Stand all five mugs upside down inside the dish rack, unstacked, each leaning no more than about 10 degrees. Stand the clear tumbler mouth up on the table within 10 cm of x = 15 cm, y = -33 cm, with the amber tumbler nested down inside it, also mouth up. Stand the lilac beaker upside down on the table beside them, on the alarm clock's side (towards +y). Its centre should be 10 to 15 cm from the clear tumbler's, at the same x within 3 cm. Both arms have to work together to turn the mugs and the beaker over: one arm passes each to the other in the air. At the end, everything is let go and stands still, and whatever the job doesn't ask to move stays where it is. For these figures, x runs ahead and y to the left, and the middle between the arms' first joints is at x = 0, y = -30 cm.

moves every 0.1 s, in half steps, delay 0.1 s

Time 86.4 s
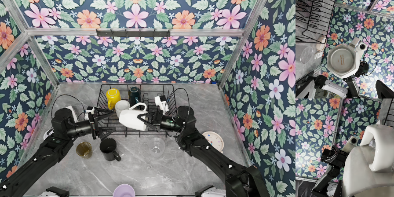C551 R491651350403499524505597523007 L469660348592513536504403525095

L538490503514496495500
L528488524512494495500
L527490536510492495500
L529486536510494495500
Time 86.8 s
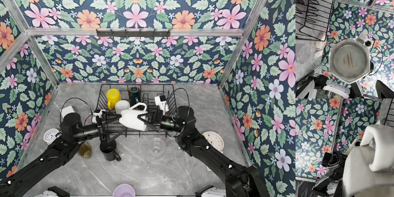C551 R491651350403499524505597523007 L475664348593513535504403525095

L522472527514496495500
L522464525514496495500
R498498496 L522462523514496495500
R496498494 L526464522514498495500
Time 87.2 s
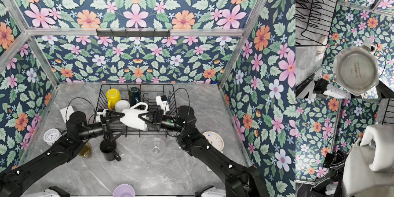C551 R492651351404500527506597522007 L477665351592514537504403525095

R495498492 L521466519512498495500
R496498494 L519470519512498495500
R496498494 L519474517510498495500
R496498494 L521476517508500495500
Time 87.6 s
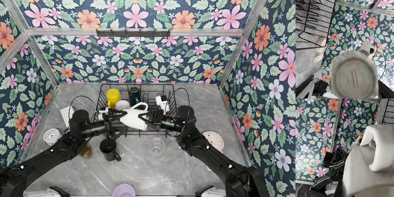C551 R492652351404500526506598521007 L479665353592513536504403524095

R498496494 L521478517506500498500
R498496494 L517478513506500498500
R498496496 L513478509506498498500
L510476505508498497460
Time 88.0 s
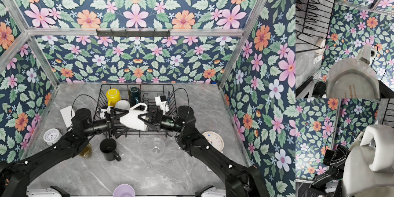C551 R491652350403501525506598521007 L481665355593513536504403524095

L508476505508498497460
R502494502 L508488503502498500460
R502494502 L508490501502498500460
R502494502 L508490501502498500460
